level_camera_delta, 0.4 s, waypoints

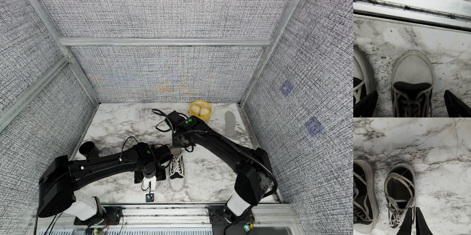R 28 641 353, -4 96 28, 100 2 8, 4. L -122 711 199, -4 100 -5, -99 -4 -13, 90. Camera 800, 0 77 64, 100 0 0

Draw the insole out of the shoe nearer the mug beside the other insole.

R488502492494501496499 L501495487504505498501
